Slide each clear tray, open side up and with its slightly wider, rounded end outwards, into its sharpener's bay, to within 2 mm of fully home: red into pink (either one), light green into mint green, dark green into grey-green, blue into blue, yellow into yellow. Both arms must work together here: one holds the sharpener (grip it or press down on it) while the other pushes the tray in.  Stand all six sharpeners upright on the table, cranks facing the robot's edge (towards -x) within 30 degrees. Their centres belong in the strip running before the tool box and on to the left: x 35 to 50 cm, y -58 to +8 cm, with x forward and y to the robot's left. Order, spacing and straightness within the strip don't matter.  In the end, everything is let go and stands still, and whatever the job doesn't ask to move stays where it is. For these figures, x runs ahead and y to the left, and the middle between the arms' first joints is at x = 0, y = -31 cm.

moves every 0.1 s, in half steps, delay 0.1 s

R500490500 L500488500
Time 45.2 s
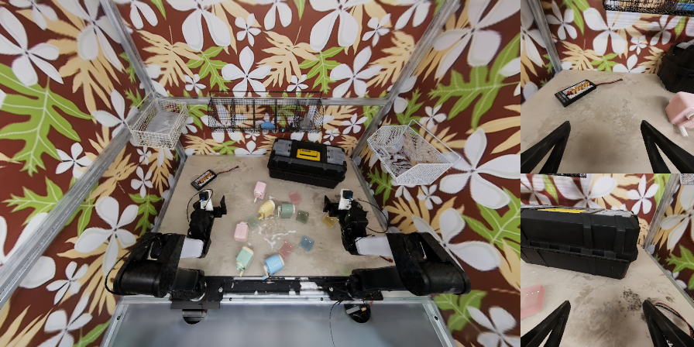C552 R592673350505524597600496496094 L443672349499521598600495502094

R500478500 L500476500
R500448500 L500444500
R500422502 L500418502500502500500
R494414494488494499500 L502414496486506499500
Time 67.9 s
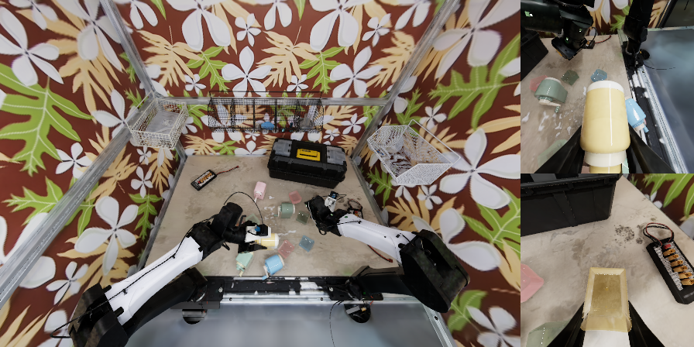C552 R578684334537573558587495451047 L505661294583556500497503400046

R437468480512440507490 L501506482494508502490
R436470475512440507490 L501504486494508500490
R436468473510440507490 L501504486494506500490
R436470471510440507490 L501504490494506500490
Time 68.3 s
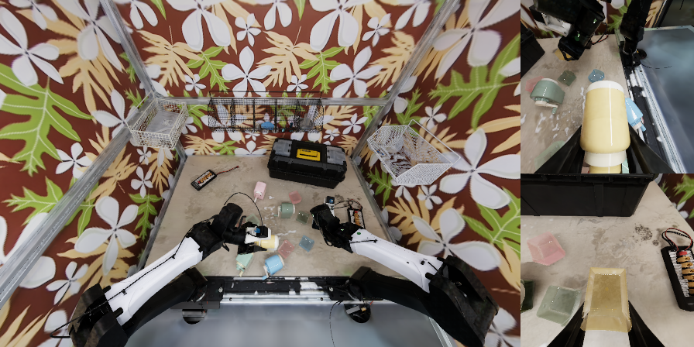C552 R572682327516572567598496481047 L505661292583556497494503400046

R436470469510440507490 L500504494
R436472467510440507490 L500504496
R436472463508440507490
R439472462508438507490
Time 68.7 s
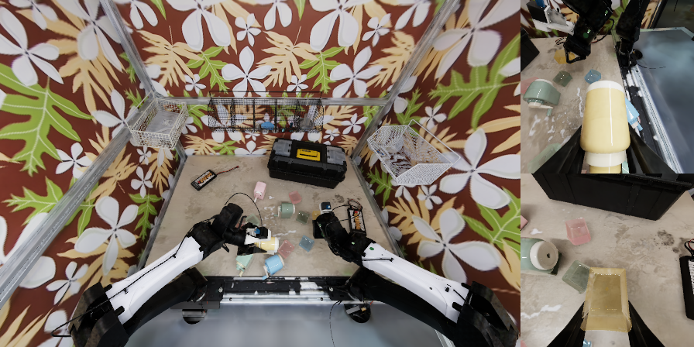C552 R566681321498571570600498505047 L505661291583556494492501400046

R441474458506438504490
R441478454504438504490
R439478450504438504490
R440480448504438504490
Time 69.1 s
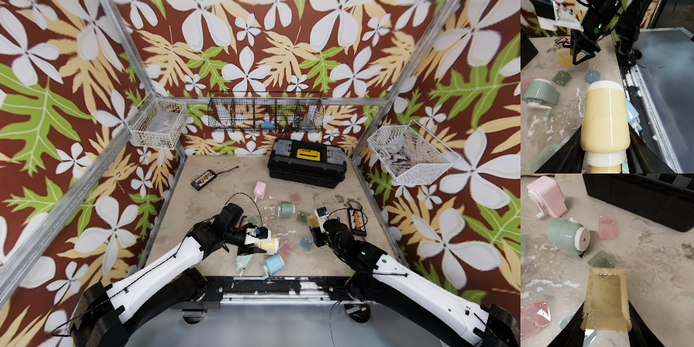C552 R560679315478570568595499532047 L505662291583556494492500400046

R442480448504438504490
R442478446504436506490
R442476446504436506490
R442478442504436506490
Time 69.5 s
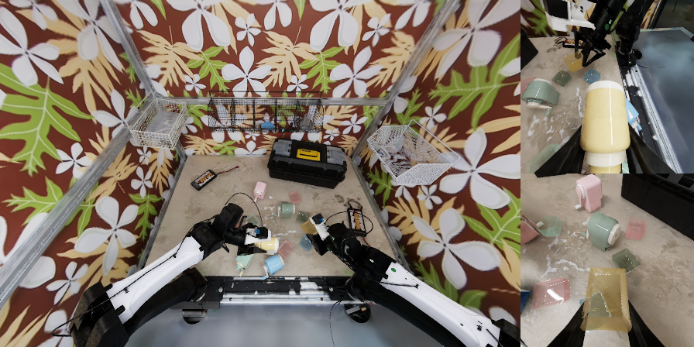C552 R554677307460569560582499557047 L505662291583556494492500400046

R442476442503436508490
R442474440505436510490
R442470442505436510490
R444468444505434510490
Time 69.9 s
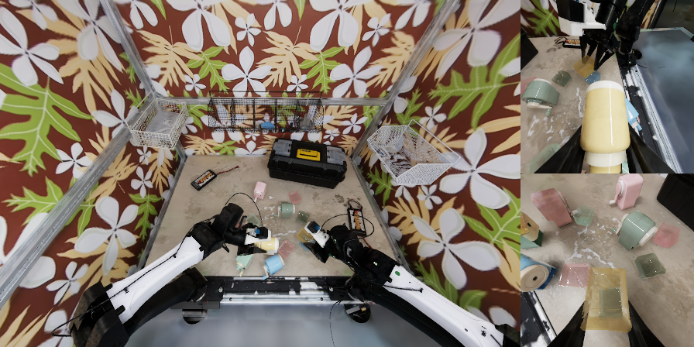C552 R549677299445570546564499577047 L505662291583556494492500400046

R446466446505434510490
R449464452505434512490
R451456458507434515490
R454452471507438517490
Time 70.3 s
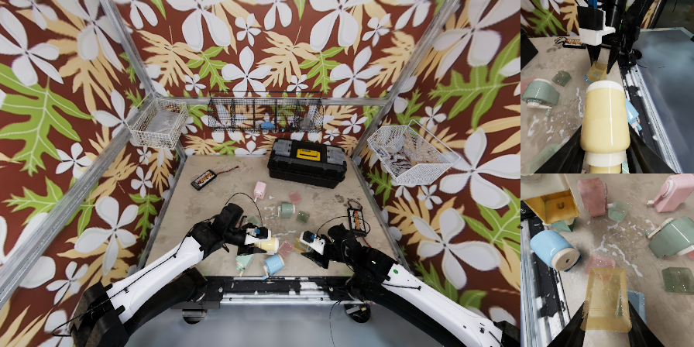C552 R544678291435572524536501593047 L505662291583556494492500400046

R454450477509440519490
R453450485509454519490
R453450489509466517490
R454448495509478517490
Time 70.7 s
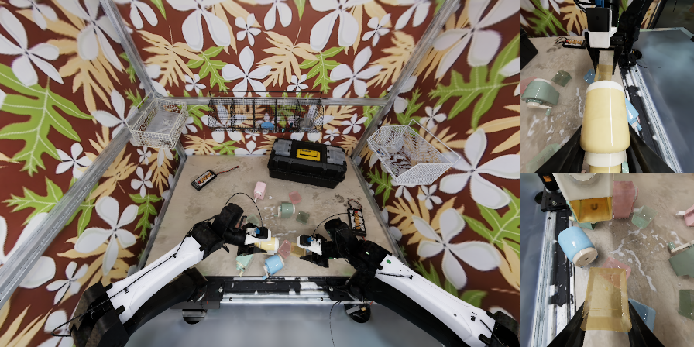C552 R541678288431572511518503598047 L505662291583556494492500400046

R454448501509484517490
R458450505509488517490
R457450507509492517490
R457450509509494517490
